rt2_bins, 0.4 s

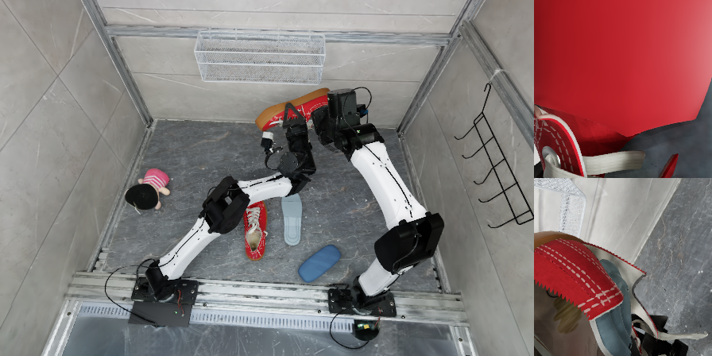R 452 -145 334, 81 23 -55, -45 -36 -82, 3. L 487 -62 323, 88 29 37, -43 16 89, 85. Camera -174 -27 938, 56 3 -83, 6 -100 0

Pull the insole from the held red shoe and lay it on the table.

0 122 128 124 142 132 122 255 127 127 127 129 129 126 132
